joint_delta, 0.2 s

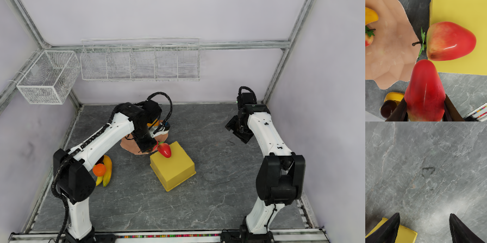R joints 0 101 90 -60 0 43, 399 -307 165, 31 0 -95, -65 -73 -21, 66. L joints -35 113 110 -80 -4 23, 337 87 176, 14 -2 -99, -83 -55 -11, 39. Camera -116 -58 892, 63 -1 -77, -2 -100 -1

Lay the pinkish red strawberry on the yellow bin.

R500500500500500500501 L428476493452423318495
